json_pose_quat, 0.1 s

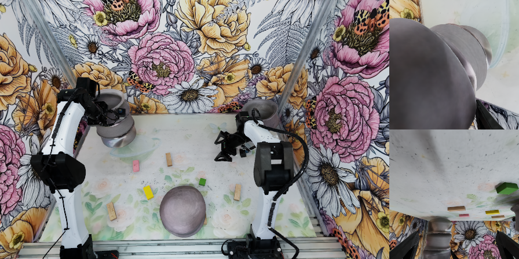R 400 -208 110, 9 63 -77, -99 13 0, 93. L 519 298 227, 44 -2 -90, -90 -1 -44, 48. Camera -121 -67 862, 66 -4 -75, -6 -100 0
{"right": {"position": [0.400, -0.208, 0.110], "rotation": [0.255, -0.620, 0.708, 0.221], "gripper": 0.093}, "left": {"position": [0.519, 0.298, 0.227], "rotation": [0.154, -0.691, 0.686, -0.168], "gripper": 0.048}}

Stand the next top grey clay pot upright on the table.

{"right": {"rotation": [0.254, -0.620, 0.708, 0.221]}, "left": {"position": [0.519, 0.298, 0.225], "rotation": [0.153, -0.691, 0.687, -0.167], "gripper": 0.047}}
